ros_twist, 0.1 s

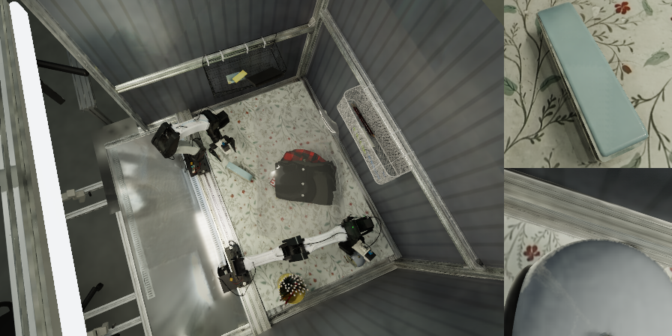R 531 -453 98, 10 -67 -73, -96 -27 11, 50. L 150 226 96, 17 -75 -64, -98 -22 0, 89. Camera 103 -252 1375, 11 27 -96, 93 -37 0

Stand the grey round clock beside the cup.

right_twist: {linear: {x: 0.003, y: -0.003, z: -0.001}, angular: {x: 0.00, y: 0.00, z: 0.00}}
right_gripper: {position: 0.009}
left_twist: {linear: {x: 0.000, y: 0.000, z: 0.000}, angular: {x: 0.00, y: 0.00, z: 0.00}}
left_gripper: {position: 0.089}
